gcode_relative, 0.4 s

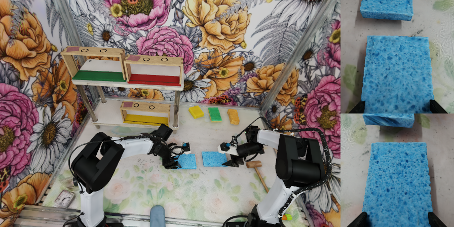R 301 -244 41, 5 68 -73, 100 0 8, 66. L 286 -25 42, -1 -66 -75, -100 0 2, 67. Camera -113 50 790, 69 -3 -72, -1 -100 4

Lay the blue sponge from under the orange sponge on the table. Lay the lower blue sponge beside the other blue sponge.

T1 G91 G1 X-0.3 Y-0.3 Z-0.1 A-0.1 B0.0 C-0.1 S61.8
T2 G91 G1 X-0.2 Y-0.2 Z-0.1 A0.1 B0.1 C-0.1 S62.2
